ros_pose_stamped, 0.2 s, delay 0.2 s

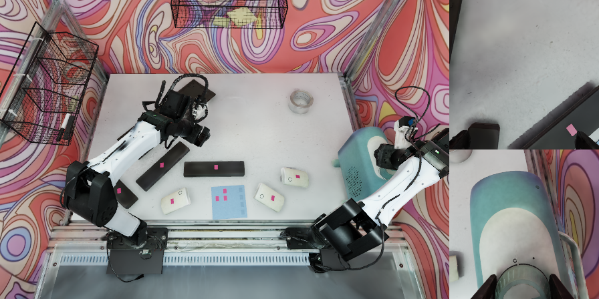R 210 -482 233, 56 -10 -82, -18 -98 -1, 44. L 343 101 161, 41 -36 -84, -59 -81 6, 86. Camera -142 -2 945, 46 1 -89, 0 -100 -1
right_pose: {position: {x: 0.2097, y: -0.4819, z: 0.2328}, orientation: {x: 0.950, y: -0.089, z: 0.297, w: 0.024}}
right_gripper: {position: 0.0438}
left_pose: {position: {x: 0.3432, y: 0.1015, z: 0.1615}, orientation: {x: 0.914, y: -0.287, z: 0.263, w: 0.115}}
left_gripper: {position: 0.0858}

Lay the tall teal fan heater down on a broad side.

right_pose: {position: {x: 0.2062, y: -0.4827, z: 0.2495}, orientation: {x: 0.954, y: -0.090, z: 0.285, w: 0.021}}
right_gripper: {position: 0.0000}
left_pose: {position: {x: 0.3431, y: 0.1015, z: 0.1616}, orientation: {x: 0.914, y: -0.287, z: 0.263, w: 0.115}}
left_gripper: {position: 0.0861}
